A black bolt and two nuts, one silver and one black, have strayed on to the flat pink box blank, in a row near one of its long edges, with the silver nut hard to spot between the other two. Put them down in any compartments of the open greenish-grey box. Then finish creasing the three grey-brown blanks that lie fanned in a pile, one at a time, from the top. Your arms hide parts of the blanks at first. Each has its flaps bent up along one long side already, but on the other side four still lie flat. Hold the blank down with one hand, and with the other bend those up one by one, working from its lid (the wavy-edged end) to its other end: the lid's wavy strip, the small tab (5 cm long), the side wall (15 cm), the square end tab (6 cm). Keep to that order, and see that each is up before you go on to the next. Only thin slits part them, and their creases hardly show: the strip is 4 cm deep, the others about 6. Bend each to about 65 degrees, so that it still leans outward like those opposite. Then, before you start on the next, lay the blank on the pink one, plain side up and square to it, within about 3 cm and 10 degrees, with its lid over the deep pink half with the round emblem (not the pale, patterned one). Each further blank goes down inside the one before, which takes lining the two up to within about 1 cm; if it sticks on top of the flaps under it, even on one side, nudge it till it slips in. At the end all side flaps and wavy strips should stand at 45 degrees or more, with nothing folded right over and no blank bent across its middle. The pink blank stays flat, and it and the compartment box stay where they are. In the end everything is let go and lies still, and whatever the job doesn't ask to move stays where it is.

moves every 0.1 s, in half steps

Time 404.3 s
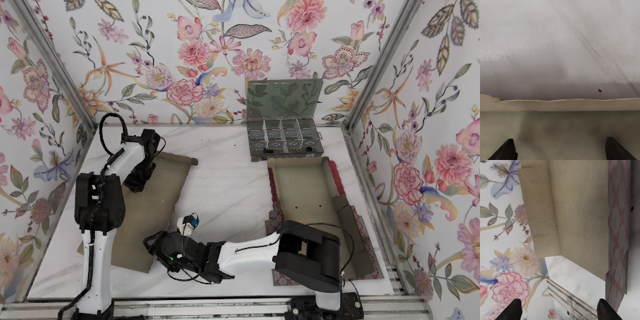C552 R444693322421550535545587479060 L412719389462592506521502598071

R529464548510502467494 L502388481517540492494
R529492549511502455494 L495394487522548490494
R536510553512504446494 L495404502528554490494
R540522559512506442494 L494414513531558489494
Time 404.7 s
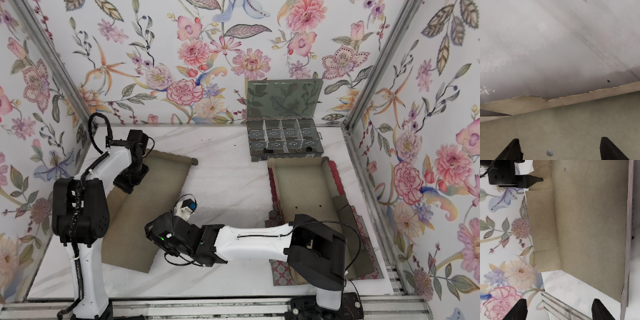C552 R445687330430559540557580481052 L408712383467593515540500591062

R544538560512506438494 L497418516533560490494
R548546560513506434495 L498416519533562488494
R551544559512508433500 L499412522535564489494
R551536559513508436500 L501408522537564490494
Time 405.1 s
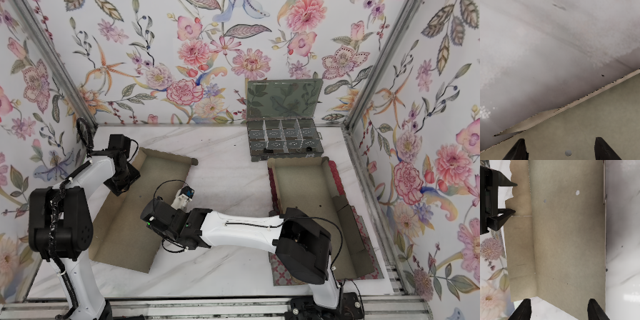C552 R447690340449573546575564482046 L404709381478593529562491578054

R550530561513508436500 L503408519537564490494
R554532561513508436500 L505410518537566490494
R555532559512508433500 L506410516537566490495
R552540540507506449500 L507410514536566492500
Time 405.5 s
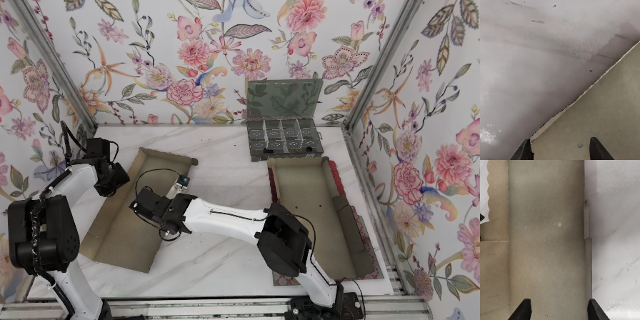C552 R449692350470579553587545482046 L400706380492591540579481558046

R549544523505502463500 L508408512538568493500
R544538508502500475500 L509408510538568493500
R533526504501500483500 L509408508539568491500
R525520502501500487500 L511406505539568491500
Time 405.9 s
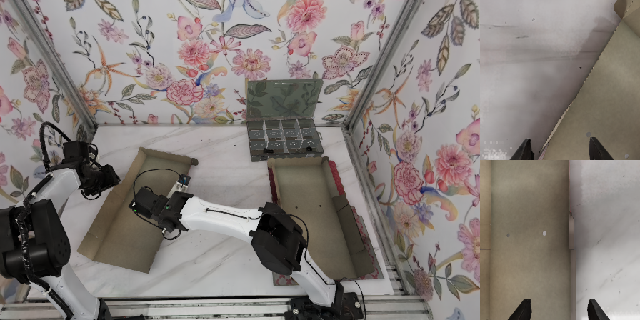C552 R452695351477581554591538482046 L396702379508587548590473534046

R523518503501500487500 L514406504538568493500
R523518503501500487500 L516406503538570493500
R523518501500500489500 L519406502538570493500
R521516502500500489500 L517422505536562492500
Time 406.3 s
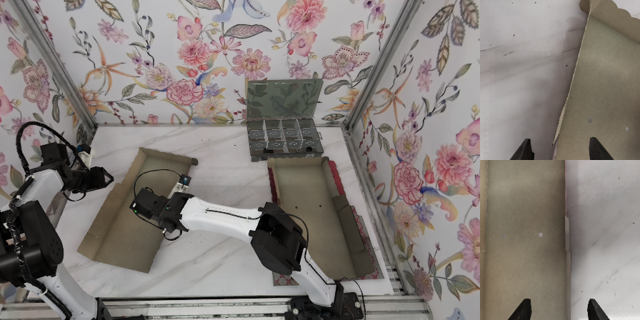C552 R453697351480581554592535482046 L393697378525581553595468505046

R514510502499500493500 L517450501530552491500
R506498502 L524466500521538492500
L527470503516526494500
R498496499 L525464507516518494500
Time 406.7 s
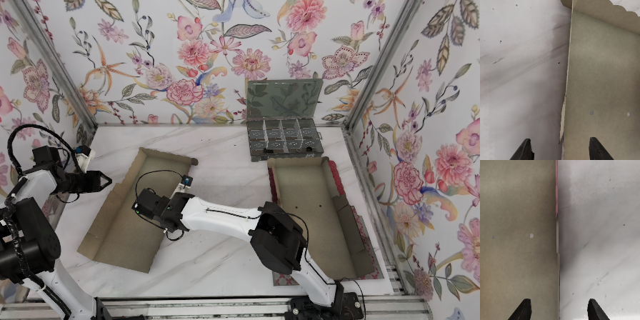C552 R455698351482582554593532482046 L392699377534578552594466490046

R498496499 L522464510516514494500
R498496499 L520470509514510493500
R498496499 L518474510513508495500
R498496499 L516476509513508495500
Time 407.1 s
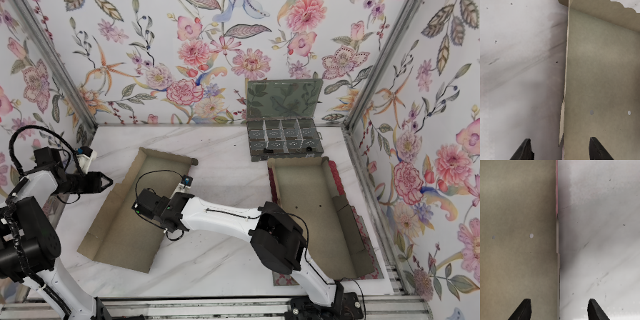C552 R455698351482582554593532482046 L393700377535578552593466488046

R498496499 L516474509513508495500
R498496499 L516468509513506495500
R498496499 L516464509515506496500
R498496499 L518460510515506496500
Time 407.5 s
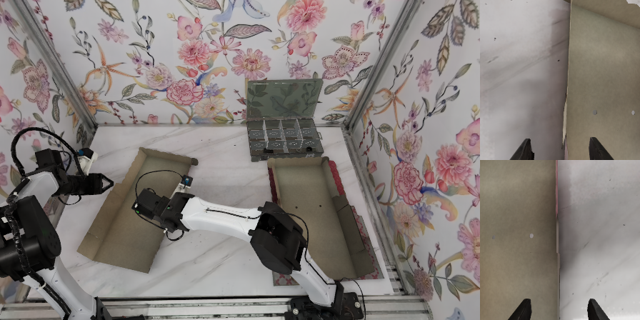C552 R455698351482582554593532482046 L393702377535578552593466488046

R498496499 L518458510513506495500
L518456510513506495500
R498496499 L516456509513506495500
R498496499 L511460509512504498500
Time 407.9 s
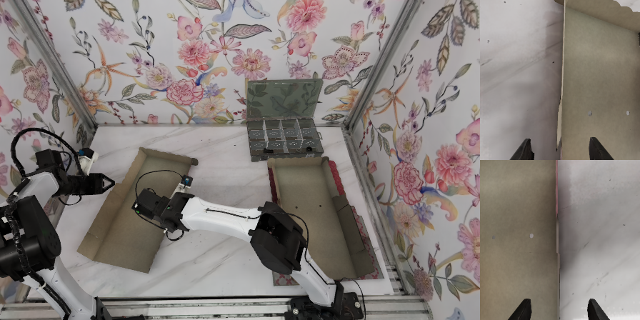C552 R455698351482582554593532482046 L394701377538576553592463486046

L508462508511504500500
L501470507508502501500
L500482504
L498494504
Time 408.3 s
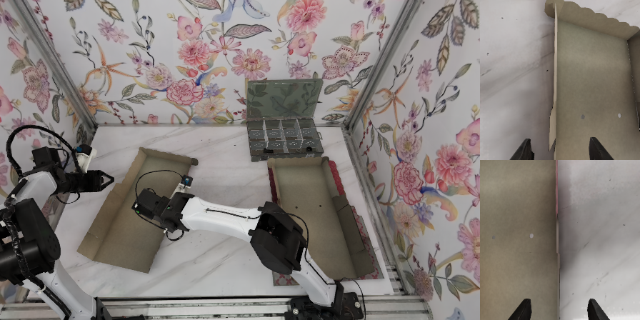C552 R455698351482582554593532482046 L395697378539573556592464483046

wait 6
R496514509 L499522506
R494532519500500504500 L503540514498500499500
R489544519 L503558519497498497500
R490556518 L507574518496498494500
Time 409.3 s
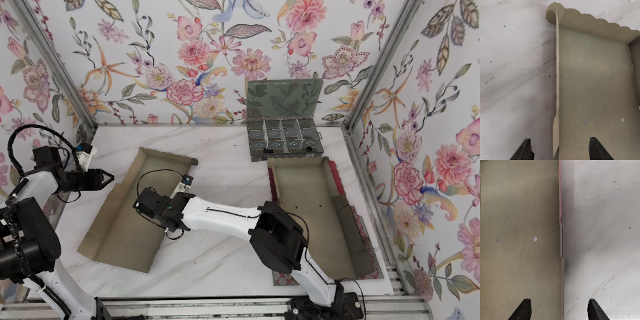C552 R454698353480581555591536481046 L394698381538572558592466482046

R492554509 L508574512492498492500
R491562505 L514570502492498492500
R493568501496496494500 L517562496492498494500
R495566502496496494500 L520558494492498494500
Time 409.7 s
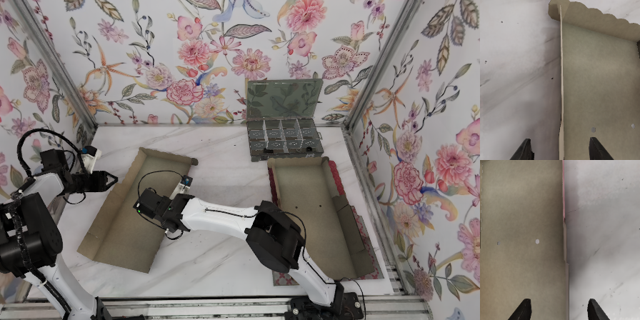C552 R452701354479580556591537481046 L395703382539572558592465481046

R497558501496496494500 L518556493492498494500
R500550500496496494500 L517558492492498494500
R501542498496496494500 L516558489492496494500
R503542499496496494500 L516560489490496493500
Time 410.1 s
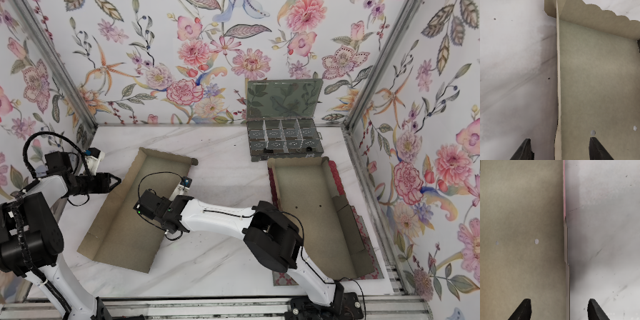C552 R452703355478580556591538482046 L397706382539571558592465481046

R503544497497496492500 L514556489489496495500
R503540497496498494500 L510548491491496496500
R503526499 L507546490491496496500
R502508501498500499495 L507542488489496495495
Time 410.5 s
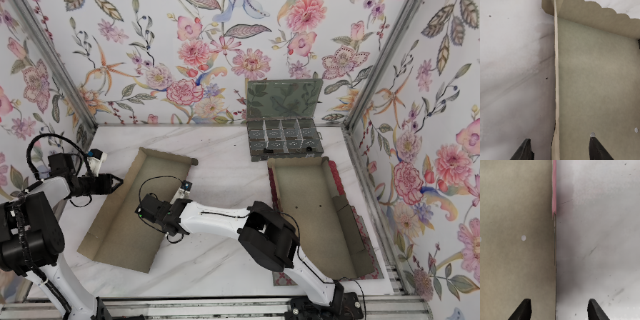C552 R452709354480582554592534482045 L398707383539571558592465481045

R499496502500500500495 L508542486489496495495
R499494502500500500494 L508542486489498495494
R500494500500500500494 L508542486489498495494
R500494500500500500494 L508540486489498495494
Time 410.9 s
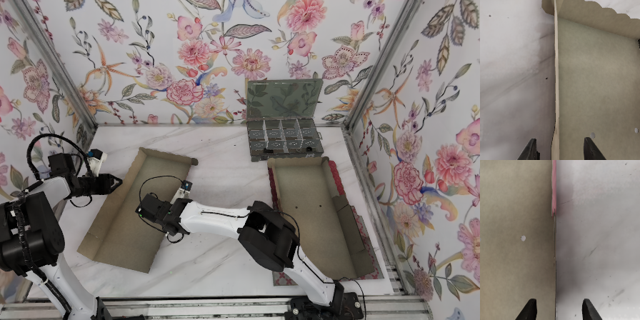C552 R452709354480582554592534482038 L398707383539571558592465481037

R500494500500500500494 L508540486489496495494
R500494500500500500494 L508540486489496495494
R500494500500500500494 L507536488491498496494
R500494500500500500494 L503526493492498499494
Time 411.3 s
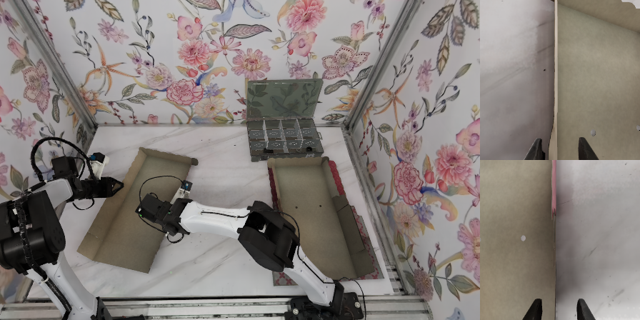C552 R452709354480582554592534482028 L400711381541572556591462483028

R500494500502500501494 L499512497497498501494
R500494500502500501494 L497502501499498502494
R499494502501500503494 L497498501499500502494
R499494502501500503494 L497498501499500502494
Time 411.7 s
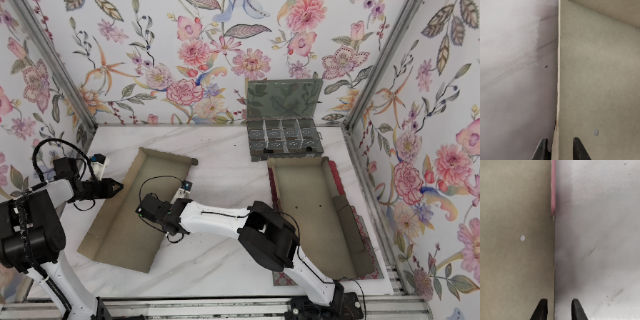C552 R453709354481582554592534482020 L400712381540573555591462484019

R499494502502500501494 L497498501500500500494
R500496500501500503494 L497496501500500500494
R499496502501500503494 L499496502500500500494
R499496502501500503495 L499496502500500500495
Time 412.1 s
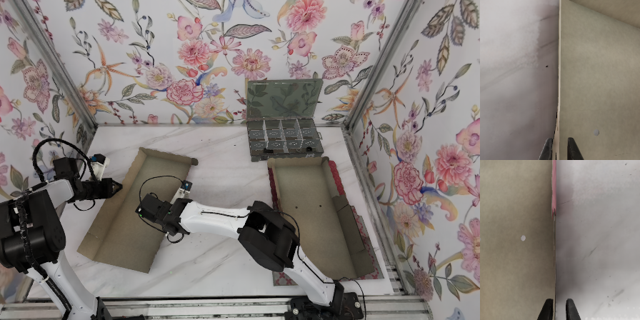C552 R452709354480582554592534482011 L399712381540573555591462484011

R500496500500500500495 L500498500500500500495
R500496500500500500495 L500496500500500500495
R501498498500500500495 L499496502500500500495
hold
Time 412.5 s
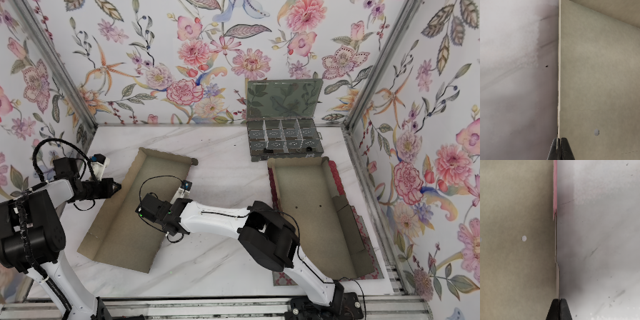C552 R452708354480582554592534482002 L399712381540573555591462484002

hold
hold
hold
R503498499500500500507 L499498502502500501507
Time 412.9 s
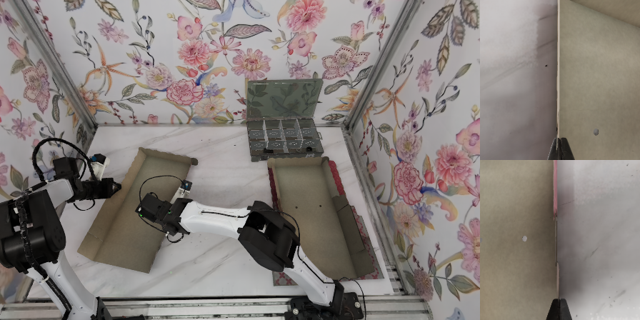C552 R452708354480581554592535482001 L400712381540573555591462484002

R508478497 L503478497502498501500
R515458496500496500500 L508458492502496501500
R521440496 L512438488502494501500
R524428495500494500500 L515420487504492502500
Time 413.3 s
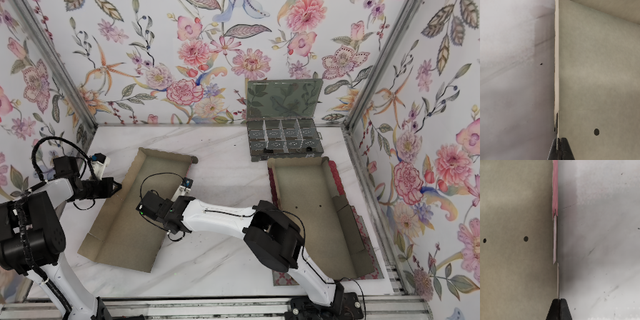C552 R454703354479581555592535484002 L401709380540574554591462485002

R523428497498494499500 L513412484506492502500
R524436495498492499500 L514416482504490502500
R518460495496494498500 L508444486502492501500
R509478495 L502466490502494501500
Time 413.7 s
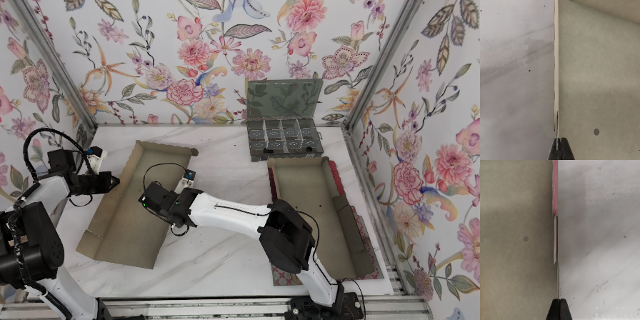C552 R457694354477580555592536487002 L403699378538573556592462487002

R504494495 L498482495
R502500496 L497486497
L496484498
L496484498
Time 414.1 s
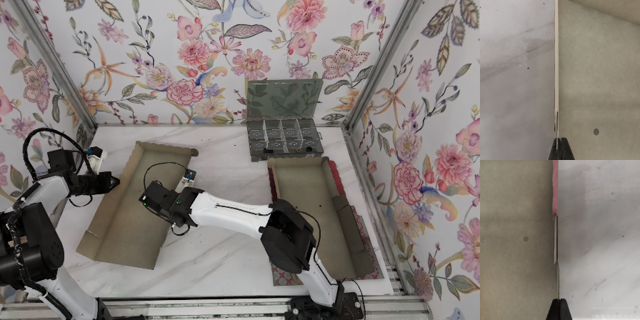C552 R457693354477581554593535487002 L403699377538574556591461488002

L497484501
L497486501
L497492501
R497498497
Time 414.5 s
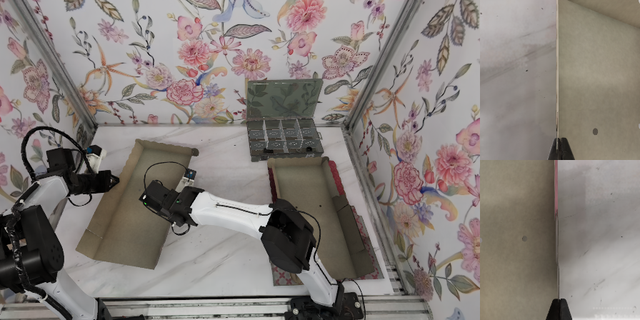C552 R457693354477581554593535487002 L404697377538573557592462488002

R497498497 L497502501
L497502503
L497502503
L496500505
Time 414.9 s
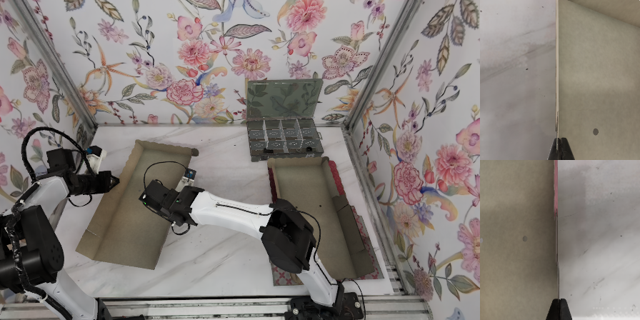C552 R457693354477582553593534487002 L404697377538573557592462488002

L497500503
L497498503
L497498503
L498498504
L498498504
R504496502501496503500 L504494506500492500500
R510490502502490505500 L509490510500482500500
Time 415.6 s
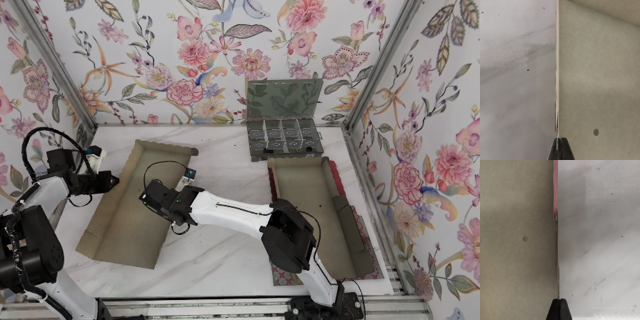C552 R457692354477581553593535487002 L404697377537573557592462489002

R531486498503486503500 L527486507500478500500
R548482495503482503500 L541482505500474500500
R563480490501480503500 L554476502501472498500
R572482490499478502500 L556476501499470497500
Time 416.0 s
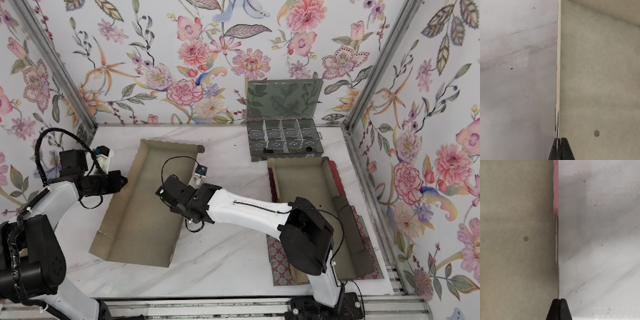C552 R468690355474581553593535492002 L413695376533573559593462495002

R554488486499480502500 L541482500499472497500
R555492484498480499500 L539484500498472499500
R559500480496480498500 L540486498497472501500
R562506477494480498500 L545486498499472502500
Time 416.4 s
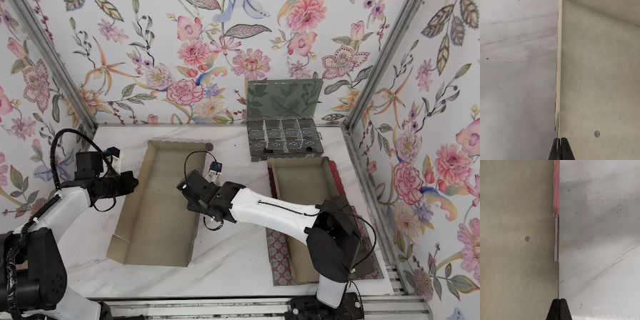C552 R479687356472580552594535497002 L424693374530574560592462501002

R571504476494480498500 L546482498501472503500
R572502475493478497500 L546480498501472503500
R566504474493478497500 L539482500501472503500
R569506471492474494500 L539482500503470503500
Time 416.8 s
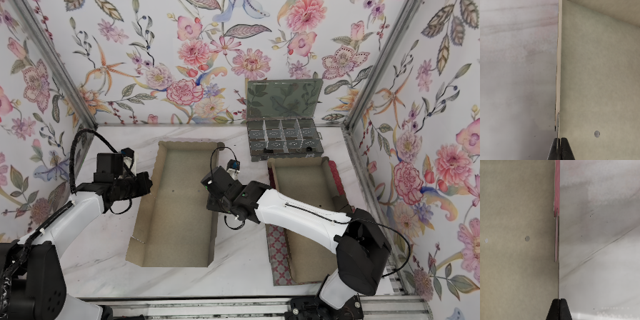C552 R492684355470580551594535501002 L436691371528575560592462505002

R572510466490470493500 L543484497502468505500
R566518463488470493500 L535486500502468505500
R570518460490468493500 L539484501504470506500
R571518461489466495500 L540482502504468506500
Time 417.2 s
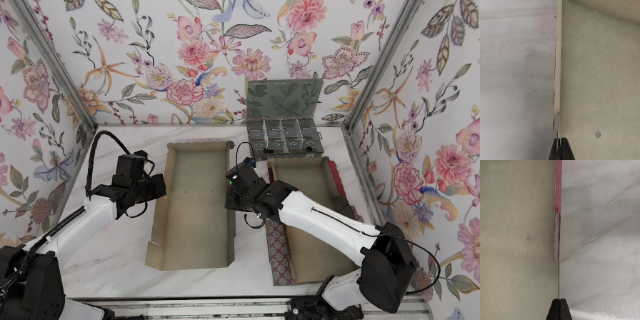C552 R504681355466580549593535507002 L447689368525575561592462510002

R579520458487466494500 L549478502506468507500
R578518462487468494500 L552474505507472505500
R574520465489470495500 L552470510508478506500
R572524466487472494500 L554474512506482507500
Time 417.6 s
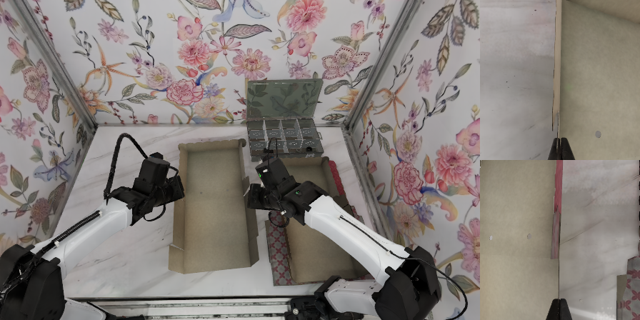C552 R518679355463580547593536512002 L461686366523574564591461512002

R572528466486476496500 L560486513503486508500
R570528465486478496500 L564498513500490509500
R559530465488478497500 L554504510498492510500
R557526468490478498500 L557504509498492510500
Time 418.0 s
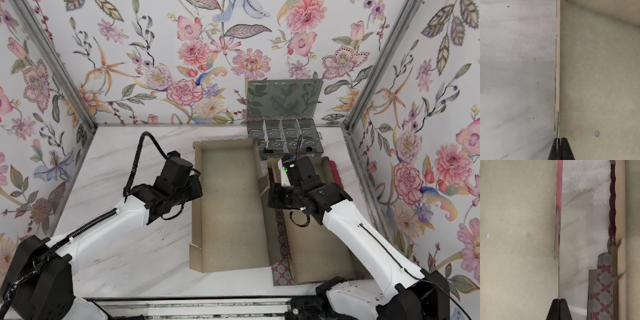C552 R531678355463580547593536512002 L474684366524573564591461511002

R560524472492478499500 L561504511498492510500
R543526471491476500500 L548506510500492511500
R547526472491476500500 L552510510497492512500
R552526477493478501500 L556512507496492514500
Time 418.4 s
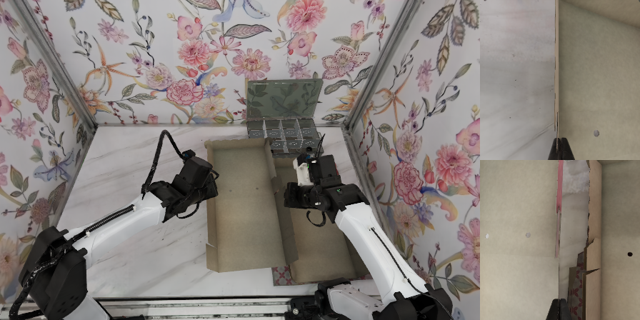C552 R542677356463580547592536513002 L485683367524573564591461511002

R562524479493476501500 L570514511496494514500
R564522478495476502500 L570516509496492514500
R563520480495476502500 L566520504495492515500
R561516485497476503500 L566522504495492515500
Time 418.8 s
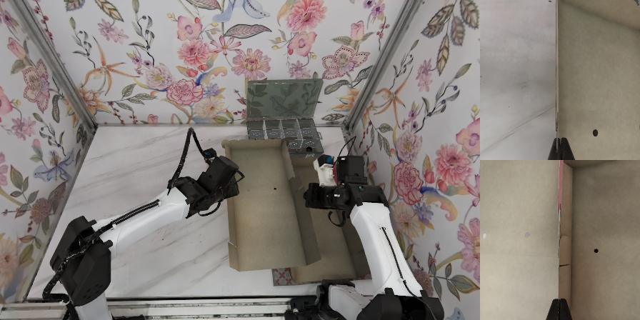C552 R557679356463580547593536512002 L500683367524573564591461510002

R536514487497474503500 L541522505495492515500
R537510490497476503500 L539524506497492518500
R545510491498478504500 L540526502496492520500
R531508489498478504500 L529526504496492520500
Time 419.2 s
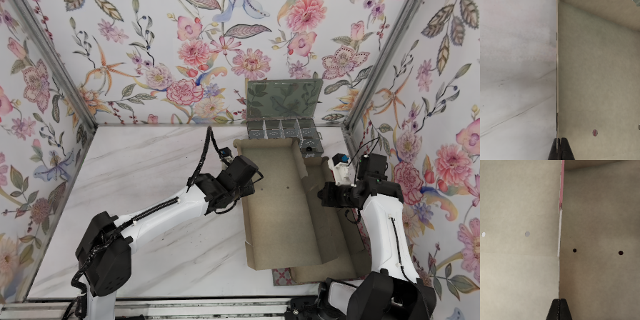C552 R568679358462580547593535514002 L511682368524573564591461511002

R539512491498480504500 L535532500496492520500
R544512493499482502500 L536536498495492522500
R546510494498484504500 L541532500496494520500
R554516491499488502500 L545538496496496520500
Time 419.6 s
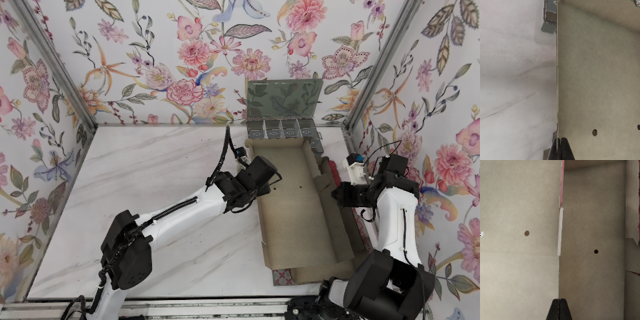C552 R579679359463580547593535515002 L521682369523573564591461512002

R557518490498490504500 L545544491495496522500
R543518492498490504500 L532542492495496522500
R548522490498492504500 L533550488495498522500
R546522489498494506500 L529554484494498524500
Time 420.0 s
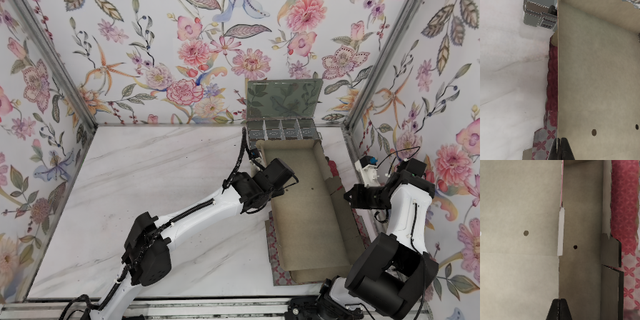C552 R589681358463581547593534514002 L531683369524573564591461512002

R536518492498494504500 L522552485494498524500
R534520491498496506500 L518554484496498524500
R527518492498498506500 L510554482494498524500
R527516494497500507500 L511552485495500522500
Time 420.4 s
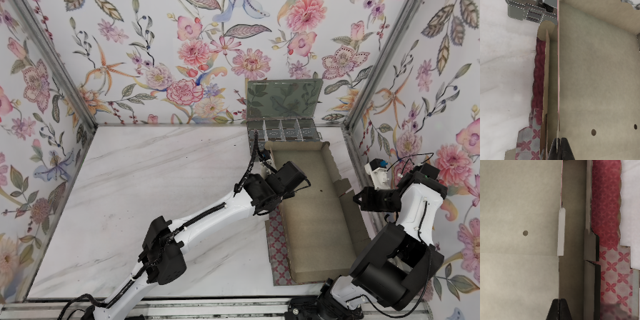C552 R596683357464581547593534512002 L538684368524573564591460511002

R522516494497500507500 L508548486496500520500
R512512497497500507500 L503548488498500521500
R508512497497500507500 L500546489498500521500
R506510496497502507500 L498544490498500519500
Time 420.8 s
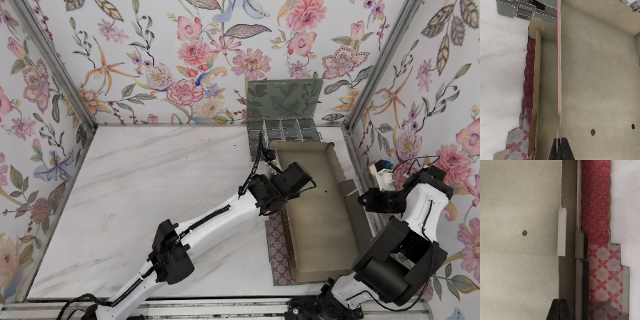C552 R599684357465581547593534511002 L542684368525572564591459510002

R505510498496502509500 L495544491498500519500
R502512496496502509500 L497540492499500517500
R501512498496504509500 L500536496500500515500
R499510497496504509500 L497538497500500515500
